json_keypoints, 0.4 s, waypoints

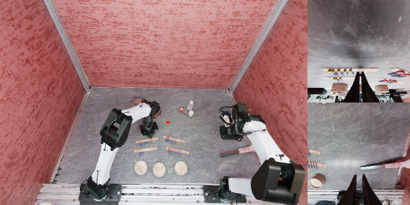R 255 -336 136, 21 0 -98, 0 -100 0, 13. L 302 69 24, -25 -9 -96, 26 -96 3, 4. Camera -124 56 882, 63 -1 -77, 1 -100 1
{"right": {"points": [230.2, -336.0, 253.3, 255.1, -319.3, 135.9, 255.1, -352.2, 135.8]}, "left": {"points": [332.5, 79.9, 139.8, 305.6, 57.0, 24.5, 299.2, 80.4, 23.9]}}

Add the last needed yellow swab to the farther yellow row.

{"right": {"points": [230.2, -335.9, 253.3, 255.1, -318.8, 136.0, 255.1, -352.5, 135.9]}, "left": {"points": [334.0, 84.0, 135.1, 303.1, 64.8, 20.3, 297.7, 84.1, 20.3]}}
